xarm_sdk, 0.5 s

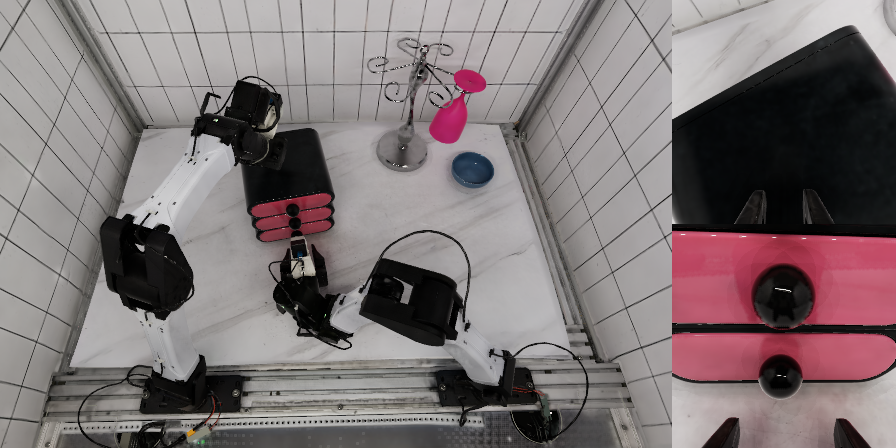R 308 87 39, 96 14 -25, 15 -99 2, 55. L 470 142 208, 53 -18 -83, -32 -95 0, 23. Camera -109 22 884, 50 -2 -86, -3 -100 1
right.set_servo_cartesian([308.0, 87.0, 38.9, 175.1, -75.6, 13.5])
right.set_gripper_position(501)
left.set_servo_cartesian([470.1, 141.7, 208.0, 179.9, -34.3, -18.8])
left.set_gripper_position(211)

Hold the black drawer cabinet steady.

right.set_servo_cartesian([346.9, 99.3, 37.6, 177.2, -76.9, 13.0])
right.set_gripper_position(499)
left.set_servo_cartesian([472.2, 146.8, 199.6, 179.9, -34.8, -17.9])
left.set_gripper_position(199)
